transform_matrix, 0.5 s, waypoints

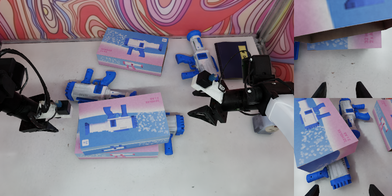R 340 -173 184, 25 76 -60, 95 -32 -2, 65. L 315 241 125, 1 -43 -90, -100 2 -2, 41. Camera 20 -17 795, 49 -3 -87, -3 -100 2
right matrix: 0.204 0.947 0.248 0.340 0.563 -0.321 0.762 -0.173 0.801 -0.016 -0.599 0.184; gripper: 0.065
left matrix: -0.028 -1.000 0.008 0.315 -0.904 0.022 -0.427 0.241 0.426 -0.019 -0.904 0.125; gripper: 0.041

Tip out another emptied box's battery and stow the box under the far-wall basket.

left matrix: 0.095 -0.994 0.053 0.238 -0.854 -0.109 -0.509 0.225 0.511 0.003 -0.859 0.127; gripper: 0.040
